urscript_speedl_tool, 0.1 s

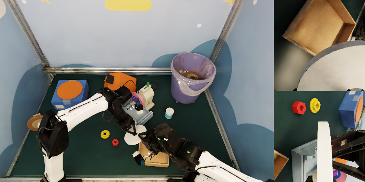R 34 702 311, -64 57 51, -45 -82 35, 16. L -14 733 360, 50 81 -31, 45 -55 -70, 49. Camera 882, 1 76 64, 100 -2 0

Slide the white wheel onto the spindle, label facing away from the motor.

speedl(in_tool([-0.007, -0.004, -0.001, 0.00, 0.00, 0.00]), a=5) # right
rq_move(255) # right
speedl(in_tool([0.000, 0.000, 0.000, 0.00, 0.00, 0.00]), a=5) # left
rq_move(238) # left
